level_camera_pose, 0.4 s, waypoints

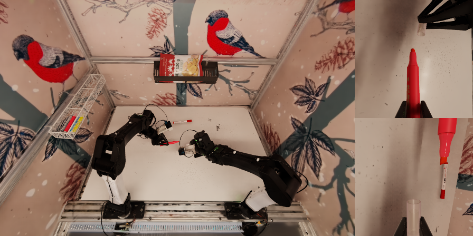R 90 766 424, -37 70 60, -15 -69 71, 14. L -59 744 423, 70 71 -12, 24 -39 -89, 14. Camera 874, 1 77 64, 100 -1 0
R522691356463570560485431571014 L485686356570571488524461411014

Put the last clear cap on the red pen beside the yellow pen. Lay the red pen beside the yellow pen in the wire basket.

R519682360458561567493424565000 L488682356574567489522462410000
